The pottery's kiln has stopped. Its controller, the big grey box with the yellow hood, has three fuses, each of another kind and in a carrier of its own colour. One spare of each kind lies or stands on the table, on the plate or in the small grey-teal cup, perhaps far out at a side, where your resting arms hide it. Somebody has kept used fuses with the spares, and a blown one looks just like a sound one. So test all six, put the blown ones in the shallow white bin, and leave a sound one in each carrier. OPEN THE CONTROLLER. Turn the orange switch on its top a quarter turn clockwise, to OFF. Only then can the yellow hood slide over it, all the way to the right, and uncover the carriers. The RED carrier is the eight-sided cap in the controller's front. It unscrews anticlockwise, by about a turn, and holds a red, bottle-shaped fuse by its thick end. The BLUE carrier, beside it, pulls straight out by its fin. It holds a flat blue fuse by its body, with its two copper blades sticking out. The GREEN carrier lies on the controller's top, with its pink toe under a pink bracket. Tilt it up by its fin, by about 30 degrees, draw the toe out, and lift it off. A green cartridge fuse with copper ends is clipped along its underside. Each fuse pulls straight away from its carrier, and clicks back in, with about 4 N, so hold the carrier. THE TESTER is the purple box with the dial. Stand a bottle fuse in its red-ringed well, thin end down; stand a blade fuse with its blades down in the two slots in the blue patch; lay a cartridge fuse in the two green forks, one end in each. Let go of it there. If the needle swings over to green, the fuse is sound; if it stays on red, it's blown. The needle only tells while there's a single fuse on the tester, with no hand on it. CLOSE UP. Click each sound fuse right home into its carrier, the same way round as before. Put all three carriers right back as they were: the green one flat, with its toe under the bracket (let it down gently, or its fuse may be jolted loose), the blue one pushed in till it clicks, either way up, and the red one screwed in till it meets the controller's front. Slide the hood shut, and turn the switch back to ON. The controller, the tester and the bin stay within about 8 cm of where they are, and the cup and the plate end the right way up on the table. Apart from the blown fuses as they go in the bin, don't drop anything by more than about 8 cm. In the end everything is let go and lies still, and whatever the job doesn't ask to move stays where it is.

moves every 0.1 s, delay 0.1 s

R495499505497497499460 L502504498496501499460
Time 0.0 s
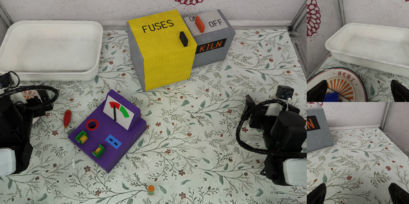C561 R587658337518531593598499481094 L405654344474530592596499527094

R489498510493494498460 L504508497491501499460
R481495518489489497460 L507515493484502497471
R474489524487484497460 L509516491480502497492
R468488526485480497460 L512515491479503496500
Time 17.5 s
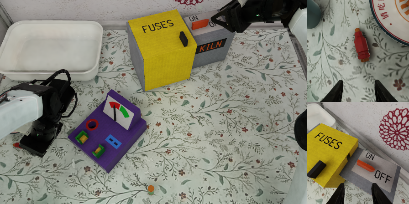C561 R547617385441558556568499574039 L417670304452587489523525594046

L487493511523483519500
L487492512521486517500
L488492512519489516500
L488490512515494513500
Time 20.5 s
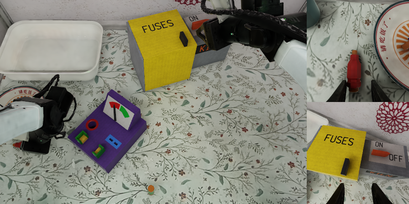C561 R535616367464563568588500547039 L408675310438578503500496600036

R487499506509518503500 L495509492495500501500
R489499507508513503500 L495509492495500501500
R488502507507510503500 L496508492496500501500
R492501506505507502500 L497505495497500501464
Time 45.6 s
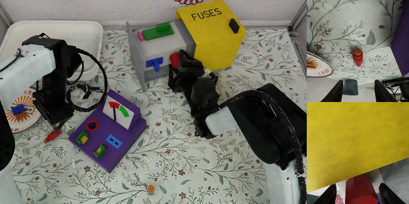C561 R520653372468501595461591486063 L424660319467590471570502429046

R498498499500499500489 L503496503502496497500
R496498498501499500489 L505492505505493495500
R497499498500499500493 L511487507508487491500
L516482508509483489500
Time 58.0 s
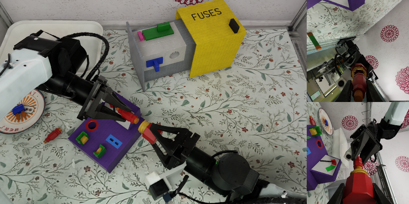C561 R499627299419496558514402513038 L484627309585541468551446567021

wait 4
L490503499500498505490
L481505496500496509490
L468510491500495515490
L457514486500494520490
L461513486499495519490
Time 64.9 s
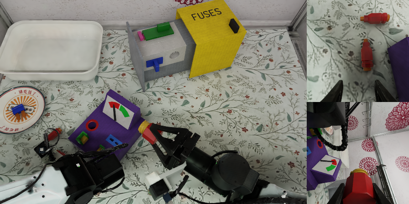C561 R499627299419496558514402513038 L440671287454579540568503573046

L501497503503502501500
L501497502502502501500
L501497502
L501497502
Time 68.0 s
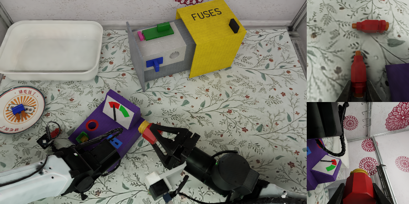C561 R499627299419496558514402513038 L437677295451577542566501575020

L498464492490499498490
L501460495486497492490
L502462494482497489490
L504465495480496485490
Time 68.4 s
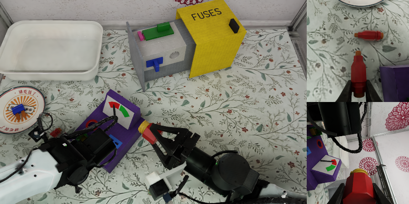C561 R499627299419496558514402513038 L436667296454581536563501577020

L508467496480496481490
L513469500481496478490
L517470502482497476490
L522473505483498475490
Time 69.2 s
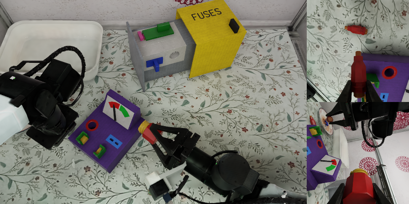C561 R499627299419496558514402513038 L442648306488599508552499585020

L531479513489500469490
L531481513490500469490
L532481513490500468490
L531483512490500468490
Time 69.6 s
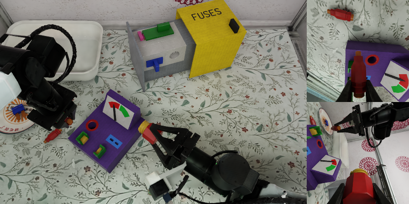C561 R499627299419496558514402513038 L447643313513599499548495587020

L530484511490499468490
L528486508489498469490
L526487506488498470490
L523488504487497470490
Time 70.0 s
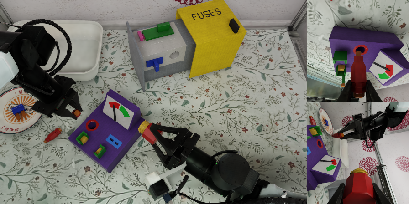C561 R499627299419496558514402513038 L452642318538592489544492590020

L521488502486496471490
L518488499486495472490
L517488498485494473490
L514488497487494477490
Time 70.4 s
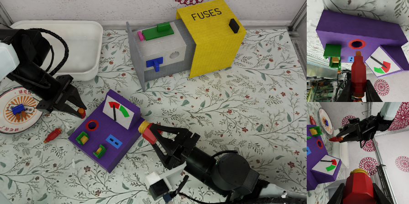C561 R499627299419496558514402513038 L453643320557579479538497592020

L512487497488494480490
L511485498492496485490
L511484498495497488490
L510485499497498491490
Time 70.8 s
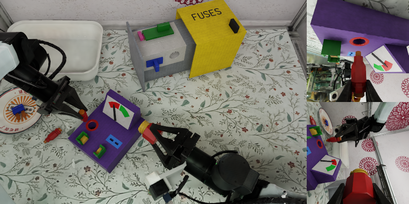C561 R499627299419496558514402513038 L454644319567569474534501594020

L510485499498498492490
L509490500498498493490
L509495500497498493490
L507501500498498494490
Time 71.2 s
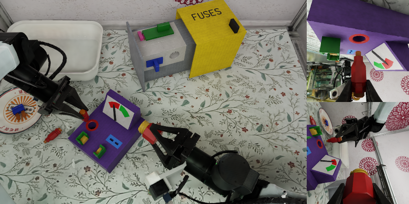C561 R499627299419496558514402513038 L455643319569567474534501594020

L506505500498498495490
L506507500498498495490
L506507501499498496490
L506507502499498496490
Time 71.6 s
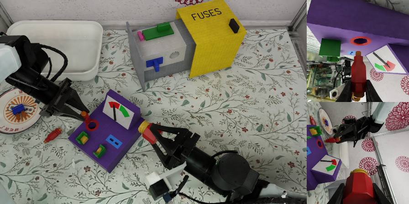C561 R499627299419496558514402513038 L455645319570566473534502594020

L505506502500498496490
L505507503500498496490
L505504502499498496490
L505502503499498496490
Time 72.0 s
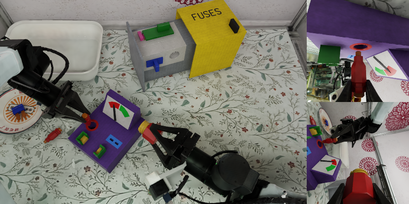C561 R499627299419496558514402513038 L455648319570566473534502594020

L505499502499498496490
L505498502499498496490
L505498501499498496490
L505498501499498496490
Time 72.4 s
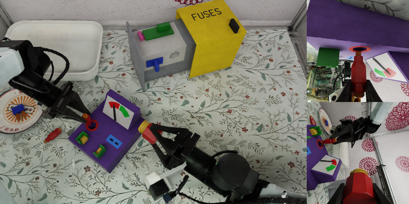C561 R499627299419496558514402513038 L455648319570566474534501594020

L505498501499498496490
L503499501
L502499500
hold
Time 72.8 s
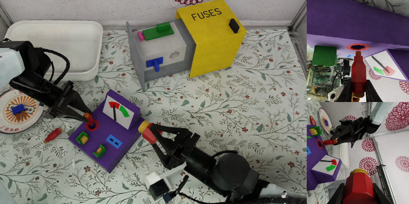C561 R499627299419496558514402513038 L456648319573564474533501594020

hold
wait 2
L499506501498500501490
L499513502497500501490
L499517501
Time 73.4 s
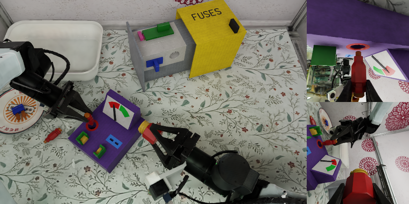C561 R499627299419496558514402513038 L456648319573563474533501595020

L499518501500500501490
L499519500
L499521501503500502490
L499521502504500502490
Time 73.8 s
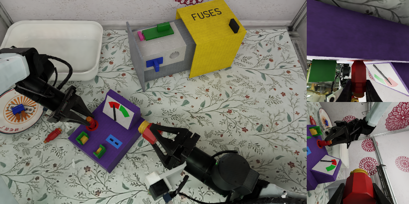C561 R499627299419496558514402513038 L456654319573562473532503595020

L499520502504500502490
L500515501
L500508502
L500504501500501502519
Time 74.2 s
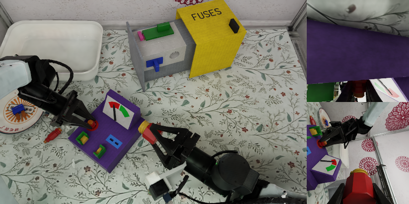C561 R499627299419496558514402513038 L456659319574563475532500595020

L499502501500501502519
L499502501500501502516
L499502501
L496498501
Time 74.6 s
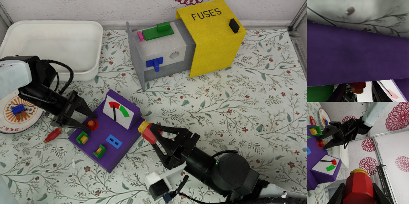C561 R499627299419496558514402513038 L456659319574563475532500595037

L494494502
L489489504
L486484504
L485484502
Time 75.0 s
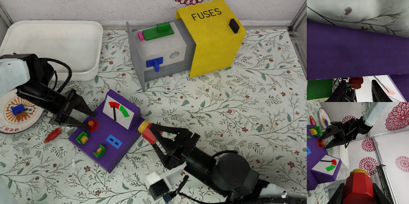C561 R499627299419496558514402513038 L455657321574563477531499595037

L486485499498502502500
L490491496498503502500
L494495495498503502500
L496498494498503502500
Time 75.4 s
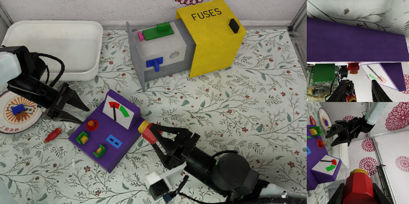C561 R499627299419496558514402513038 L452654322574563478530499595037

L497498495498502502500
L497499496499502502500
L497499497499502502500
L497499498
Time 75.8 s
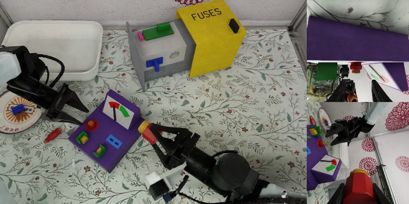C561 R499627299419496558514402513038 L451653321574563476531500595037

L498499499
hold
hold
hold
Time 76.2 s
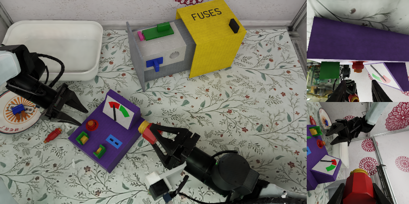C561 R499627299419496558514402513038 L451653321573564475532501595037

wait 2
L502502500501500503500
L505504499502500507500
L508508498503499510500
L510511497505499513500
L512511497506499512500
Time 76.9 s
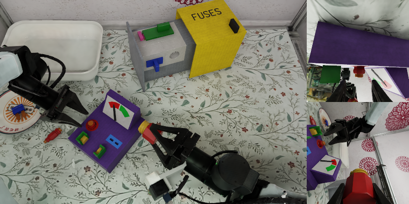C561 R499627299419496558514402513038 L451656320569568474532504595037

L512512500507498510500
L510512502506498507500
L510512502505498504500
L507507504505498502500
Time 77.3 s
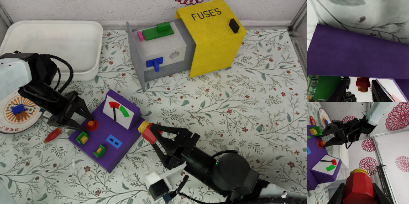C561 R499627299419496558514402513038 L454660318563574475532505595037

L506502504505499501500
L505502504505499501500
L505502504505500501500
L505502504505500501500
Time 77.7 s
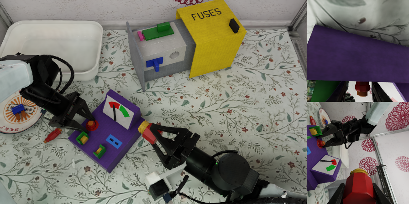C561 R499627299419496558514402513038 L455660318563574476530505595037

L505502504505500501500
L504502503504500501463
L502502502503500501463
L500501499500500501481
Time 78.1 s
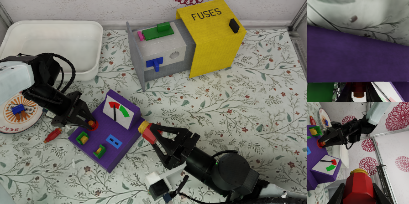C561 R499627299419496558514402513038 L456661319562575479530501595020

L500501499500500501481
L500494499499501501481
L499487498
L499475498
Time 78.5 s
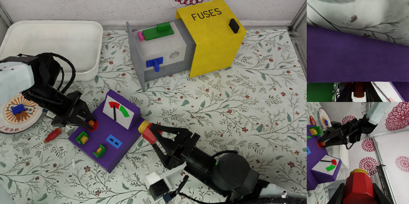C561 R499627299419496558514402513038 L456661319562576480530501595020

L499463498
L500454499
L500450498
L500455498
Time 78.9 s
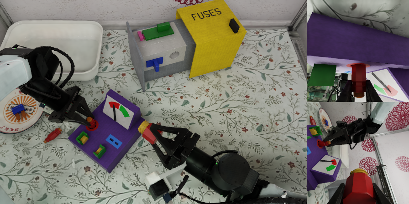C561 R499627299419496558514402513038 L456654320560577479531501595020

L500461494
L494472505499498501490
L489479517500496504490
L484483531503495507490
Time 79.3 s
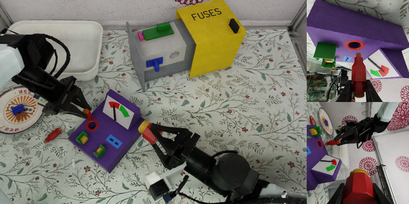C561 R499627299419496558514402513038 L456645322560578482531499595020

L482490537503495509490
L479496538502494510490
L477497538503494510490
L476496538504494510490
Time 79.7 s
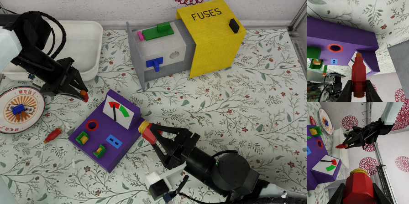C561 R499627299419496558514402513038 L453641335553584491528493596020

L476495539505494510490
L481497526503495507490
L480498527504495507490
L479499530505495507490
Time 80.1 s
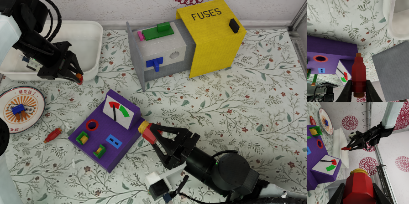C561 R499627299419496558514402513038 L449640346545589500525488596020

L477497541509495508490
L481499530506496506490
L480501530507495507490
L479503535509495508490
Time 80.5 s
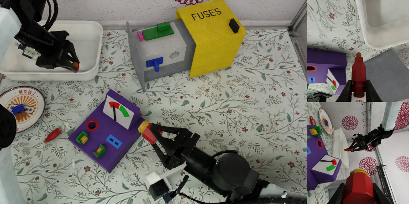C561 R499627299419496558514402513038 L445639356538592509523482596020

L477503543511494509490
L476508548512493510490
L476513549512492511490
L477515545511491511490
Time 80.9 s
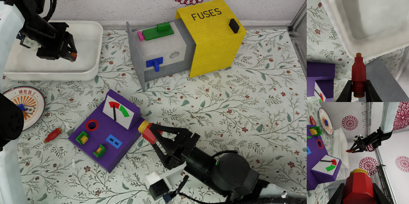C561 R499627299419496558514402513038 L442641367529594520520474594020

L477521543510490511490
L478525541509489511490
L479527540509488510490
L482531535507489509490
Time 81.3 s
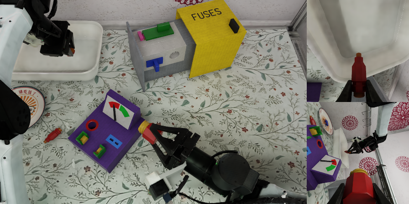C561 R499627299419496558514402513038 L436648378517595528514470594020

L486530528505490507490
L490530521503492506490
L492528517502494505490
L493523514502495504490
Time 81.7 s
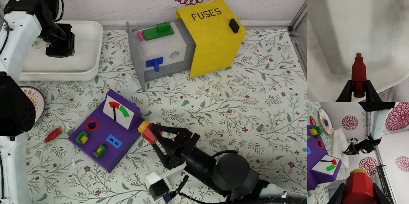C561 R499627299419496558514402513038 L434657384508594532507467594020

L494520511501496503490
L494518508500497502490
L495518506
L496518504
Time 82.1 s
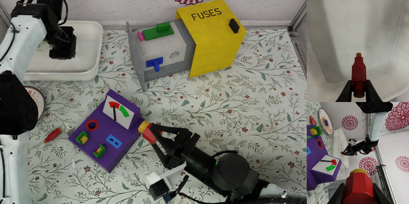C561 R499627299419496558514402513038 L433661386504594533504467594020

L497518503
L497516504499499501490
L497511505
L497508506
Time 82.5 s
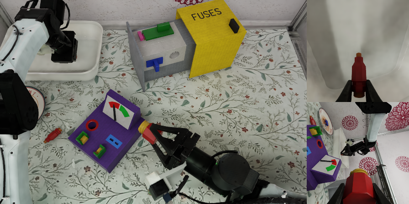C561 R499627299419496558514402513038 L433665386504595531503469595020

L497506506
L497505505501500501526
L497505505501500501526
L497505504501500501522
